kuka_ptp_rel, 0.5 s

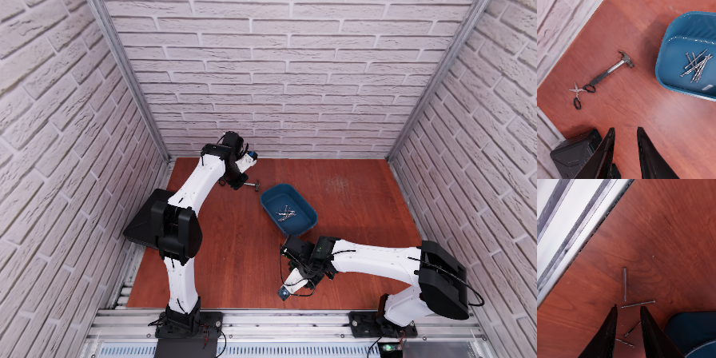R joints 62 89 54 -46 0 -71, 135 -48 61, 7 14 -99, 73 67 15, 28. L joints -16 113 109 -65 -1 28, 445 178 181, 34 -9 -94, -67 -73 -17, 28. Camera -115 71 882, 64 -1 -77, -1 -100 1

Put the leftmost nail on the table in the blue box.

R: PTP_REL {A1 -0.38, A2 8.44, A3 1.77, A4 0.63, A5 0.11, A6 -0.03}
R: GRIP(28.0)
L: PTP_REL {A1 0.01, A2 0.00, A3 -0.15, A4 0.15, A5 0.00, A6 0.01}
L: GRIP(28.4)
